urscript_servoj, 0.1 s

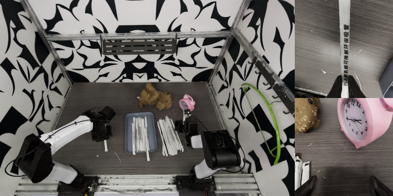R joints 3 89 19 34 4 1, 352 -297 31, 81 -3 -59, -1 -100 3, 84. L joints -31 84 59 -61 -6 -48, 217 188 85, 7 7 -99, 29 -96 -5, 7. Camera -144 -61 894, 63 0 -78, 0 -100 -1
servoj([0.0533, 1.5562, 0.3317, 0.6009, 0.0757, 0.0200]) # right
rq_move(0) # right
servoj([-0.5421, 1.4664, 1.0249, -1.0616, -0.1117, -0.8401]) # left
rq_move(233) # left

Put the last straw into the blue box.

servoj([-0.7483, 1.6470, 1.2375, -1.0350, -0.1504, -0.9494]) # left
rq_move(238) # left
